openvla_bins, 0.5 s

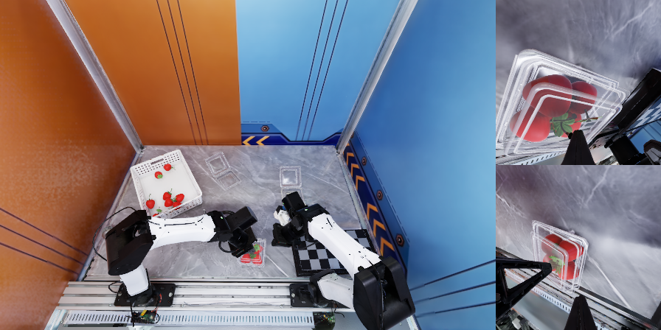R 99 292 791, -47 61 64, 88 28 38, 0. L 18 322 810, 48 62 62, 82 -58 -5, 0. Camera 892, -1 -65 -76

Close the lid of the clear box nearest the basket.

128 129 128 127 128 129 0 128 126 126 126 128 128 0
